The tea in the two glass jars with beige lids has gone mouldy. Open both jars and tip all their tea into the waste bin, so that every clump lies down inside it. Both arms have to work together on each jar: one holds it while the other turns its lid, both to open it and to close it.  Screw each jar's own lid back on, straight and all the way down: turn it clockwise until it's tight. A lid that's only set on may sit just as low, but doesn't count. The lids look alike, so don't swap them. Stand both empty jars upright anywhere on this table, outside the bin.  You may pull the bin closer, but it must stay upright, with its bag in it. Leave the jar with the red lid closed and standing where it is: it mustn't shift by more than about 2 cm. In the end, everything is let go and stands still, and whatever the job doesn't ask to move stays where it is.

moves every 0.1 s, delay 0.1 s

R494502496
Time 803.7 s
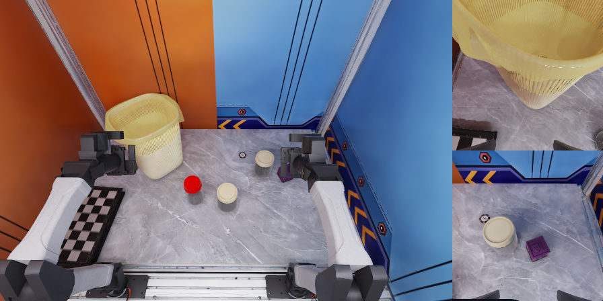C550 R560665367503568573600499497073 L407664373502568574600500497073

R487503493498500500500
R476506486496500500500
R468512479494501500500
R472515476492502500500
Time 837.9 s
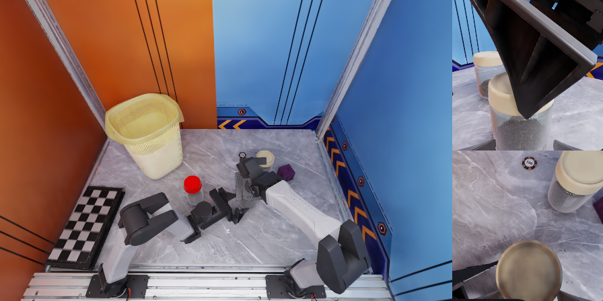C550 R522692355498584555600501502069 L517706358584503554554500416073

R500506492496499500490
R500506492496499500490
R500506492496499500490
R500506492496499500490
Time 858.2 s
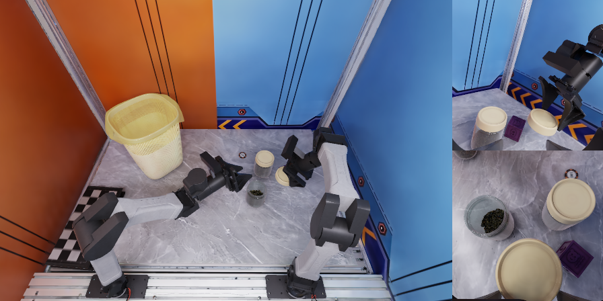C550 R565681367455586524547500588068 L517658368582493557551466421049

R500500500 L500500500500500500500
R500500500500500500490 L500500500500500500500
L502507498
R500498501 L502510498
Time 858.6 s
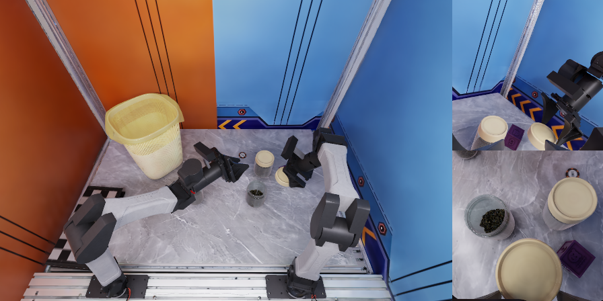C550 R565681367455586523547500588068 L515654369581492558552464422051

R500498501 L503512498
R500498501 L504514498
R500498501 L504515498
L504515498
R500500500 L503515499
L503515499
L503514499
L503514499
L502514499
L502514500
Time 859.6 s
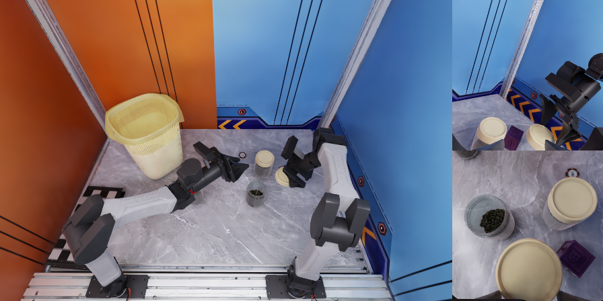C550 R565681367455586523547500588068 L515653369581491558551464422051

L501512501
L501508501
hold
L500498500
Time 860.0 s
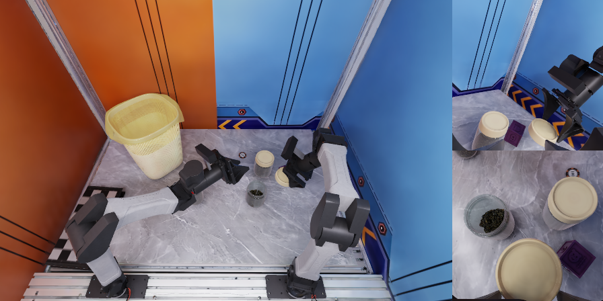C550 R565682367455586523547500588068 L516657369582494558552464423051

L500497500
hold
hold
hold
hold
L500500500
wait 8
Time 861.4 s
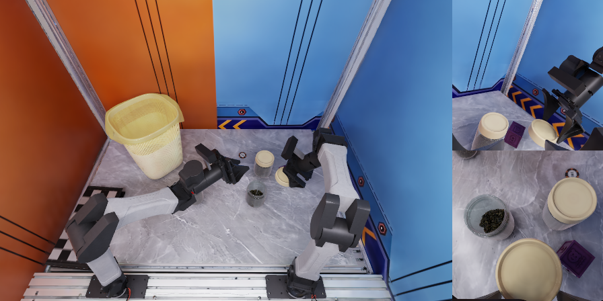C550 R565681367455586524547500588068 L516657369582493558552464422051

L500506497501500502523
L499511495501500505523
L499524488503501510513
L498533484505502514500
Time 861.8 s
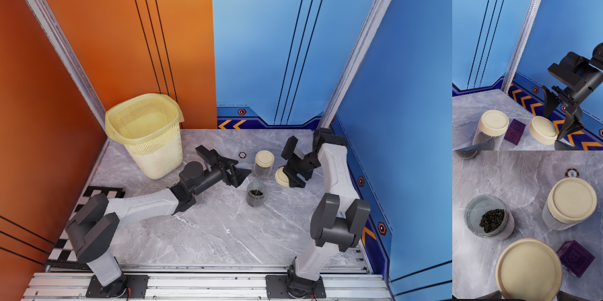C550 R565681367455586524547500588068 L516662367583497556552468421075

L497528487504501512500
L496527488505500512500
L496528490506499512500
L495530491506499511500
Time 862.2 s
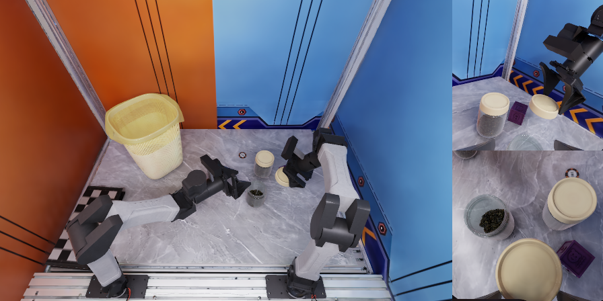C550 R565681367455586524547500588068 L516671362584505554553477418074

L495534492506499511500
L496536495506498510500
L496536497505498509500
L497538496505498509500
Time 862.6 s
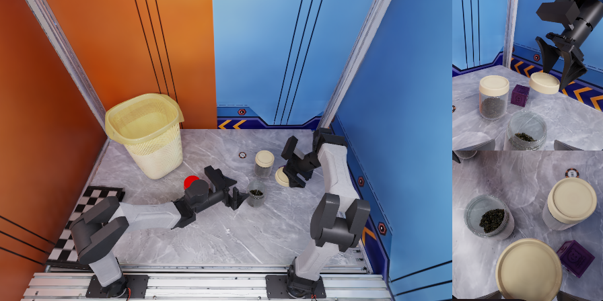C550 R565681367455586524547500588068 L515684357585512552553486416074

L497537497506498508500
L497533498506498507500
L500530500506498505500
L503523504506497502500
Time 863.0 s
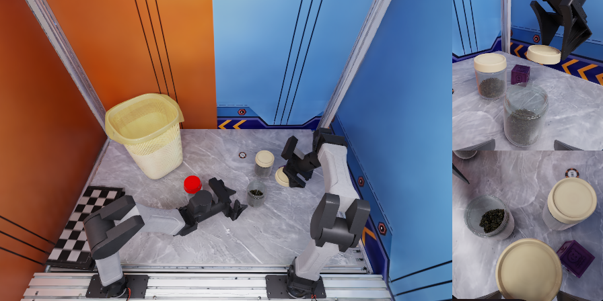C550 R565681367455586524547500588068 L514699354584519551553495415074

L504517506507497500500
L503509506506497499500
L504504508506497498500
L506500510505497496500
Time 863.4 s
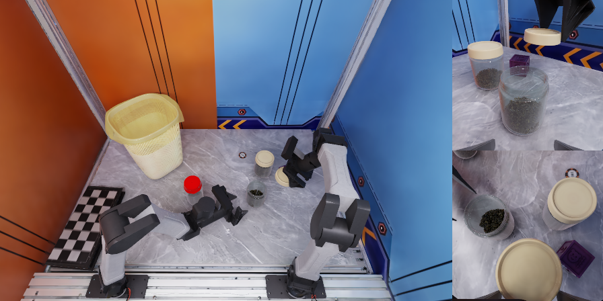C550 R565681367455586524547500588068 L515704354584518552553498415074

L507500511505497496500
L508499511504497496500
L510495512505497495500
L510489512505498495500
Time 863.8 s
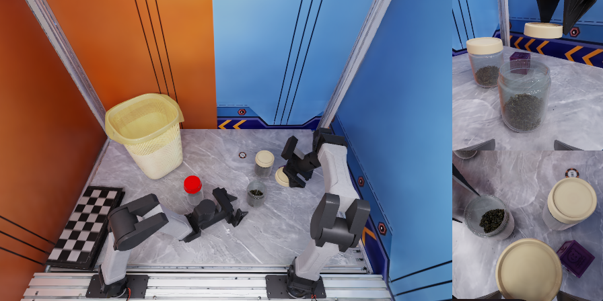C550 R565681367455586524547500588068 L516709355584517552553499415074

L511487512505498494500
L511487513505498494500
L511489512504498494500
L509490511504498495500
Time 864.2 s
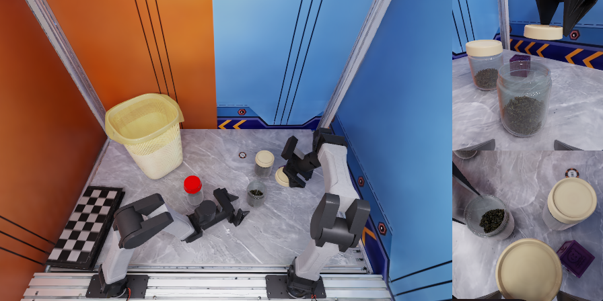C550 R565681367455586524547500588068 L518709356584513553553499415074

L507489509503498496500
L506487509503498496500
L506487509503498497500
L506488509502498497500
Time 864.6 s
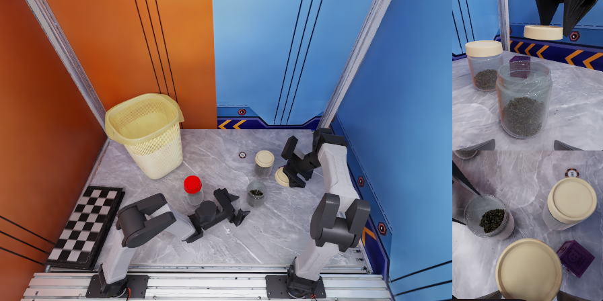C550 R565681367455586524547500588068 L518709356584512553553499415074

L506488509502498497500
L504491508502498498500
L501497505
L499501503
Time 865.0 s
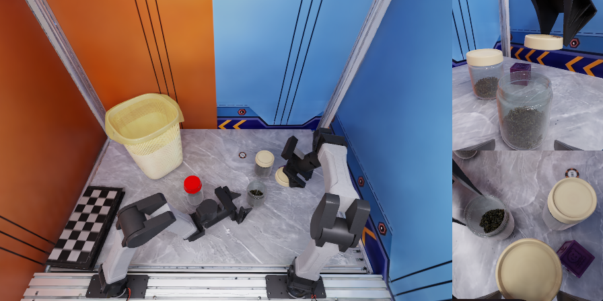C550 R565681367455586524547500588068 L520706358584508554554500416074

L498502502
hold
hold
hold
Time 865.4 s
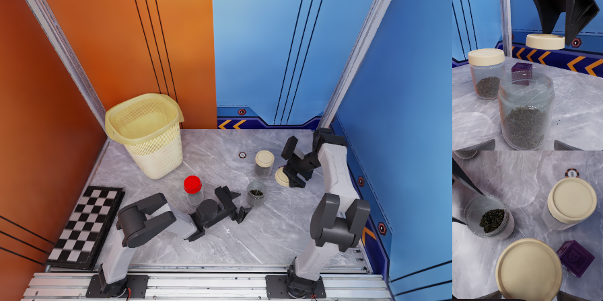C550 R565681367455586524547500588068 L520706358584509554555500416074

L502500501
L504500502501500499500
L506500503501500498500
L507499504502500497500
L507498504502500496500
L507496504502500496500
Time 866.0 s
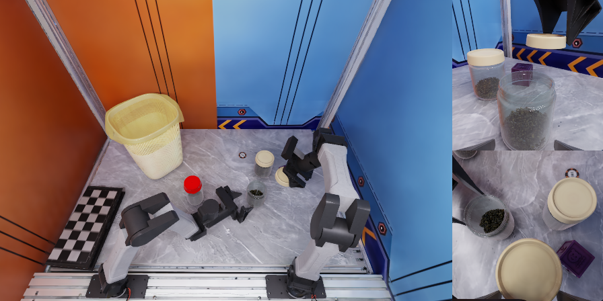C550 R565681367455586524547500588068 L522707359584506555555500416074

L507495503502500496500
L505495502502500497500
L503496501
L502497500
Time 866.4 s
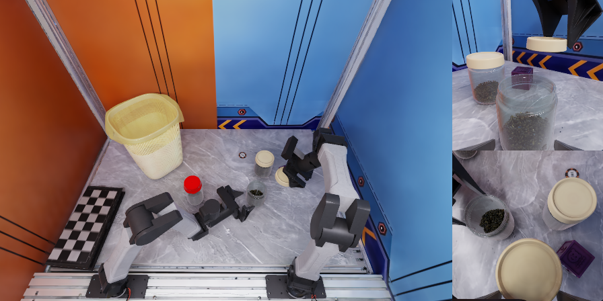C550 R565681367455586524547500588068 L523707360584504555555500416074

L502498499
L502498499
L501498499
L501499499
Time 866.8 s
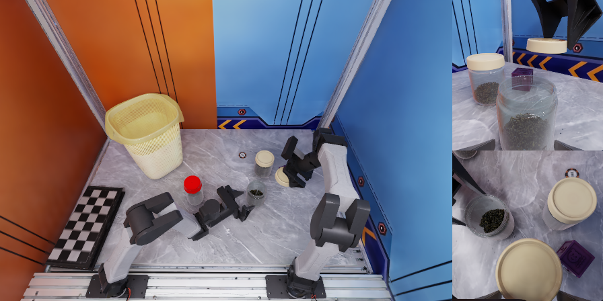C550 R565681367455586524547500588068 L523706360583503555555500417074

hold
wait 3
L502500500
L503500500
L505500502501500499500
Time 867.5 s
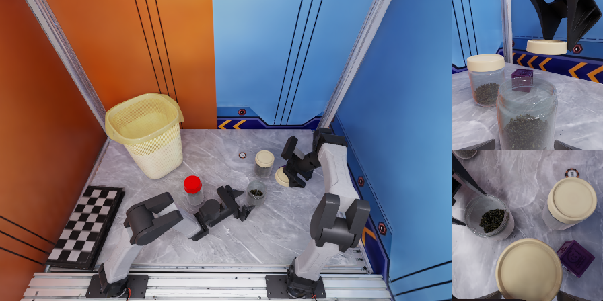C550 R565681367455586524547500588068 L524706361583502555555500416074

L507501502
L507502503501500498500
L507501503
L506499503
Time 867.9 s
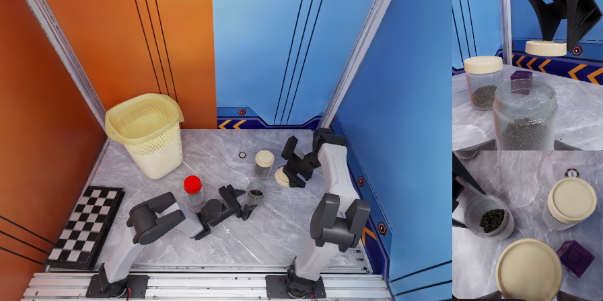C550 R565681367455586524547500588068 L526706362584500555555500416074

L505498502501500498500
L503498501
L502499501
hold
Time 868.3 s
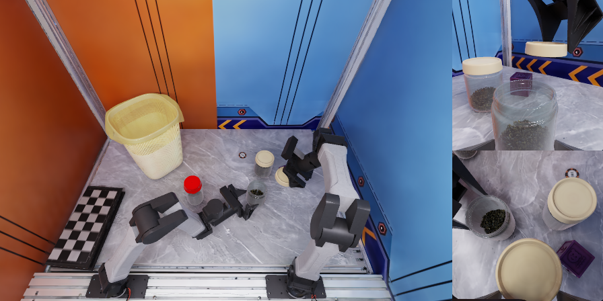C550 R565681367455586524547500588068 L527706362584499555555500416074

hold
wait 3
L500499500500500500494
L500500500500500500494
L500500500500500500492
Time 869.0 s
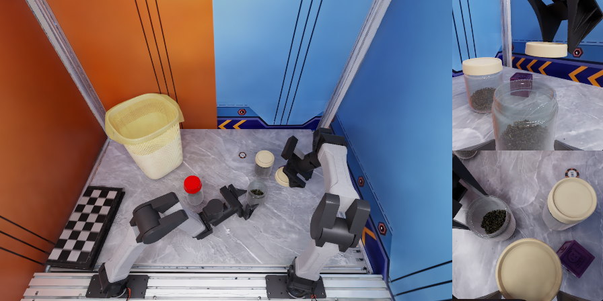C550 R565681367455586524547500588068 L527706362583499555555500416073

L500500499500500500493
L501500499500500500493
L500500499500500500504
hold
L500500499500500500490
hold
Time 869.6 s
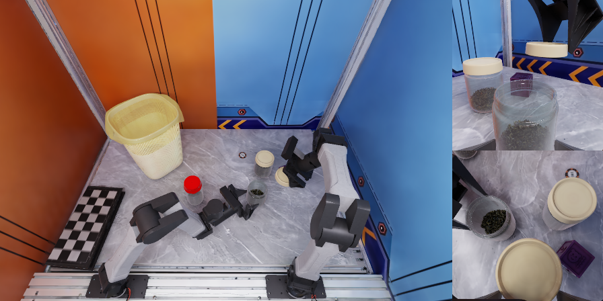C550 R565681367455586524547500588068 L527706362583499555555500417072

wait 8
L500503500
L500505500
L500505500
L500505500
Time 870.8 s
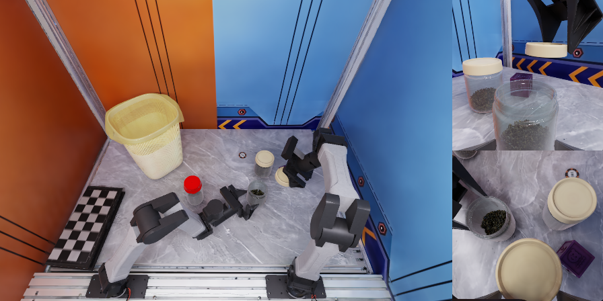C550 R565681367455586524547500588068 L527706362583498555555500417071

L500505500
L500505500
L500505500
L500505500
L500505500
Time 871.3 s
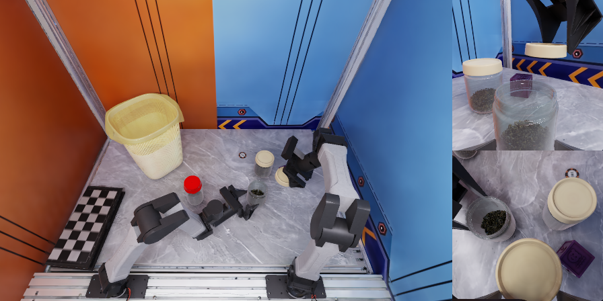C550 R565681367455586524547500588068 L527706362583497555555500417071

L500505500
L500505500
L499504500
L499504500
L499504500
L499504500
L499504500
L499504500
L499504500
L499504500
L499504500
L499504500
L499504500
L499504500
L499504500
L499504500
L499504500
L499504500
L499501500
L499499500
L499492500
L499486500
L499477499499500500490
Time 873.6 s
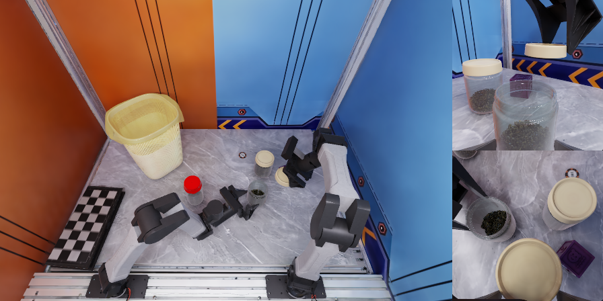C550 R565681367455586524547500588068 L527706362583499555555500417070

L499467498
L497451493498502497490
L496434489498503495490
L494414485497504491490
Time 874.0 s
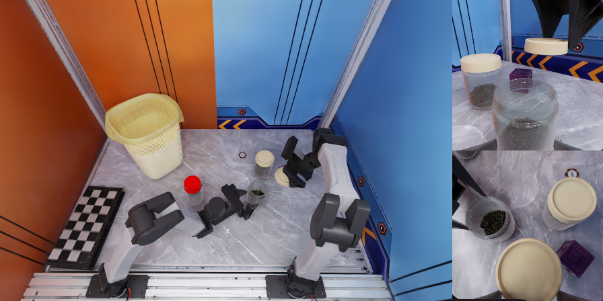C550 R565681367455586524547500588068 L526706361583509555555499417069

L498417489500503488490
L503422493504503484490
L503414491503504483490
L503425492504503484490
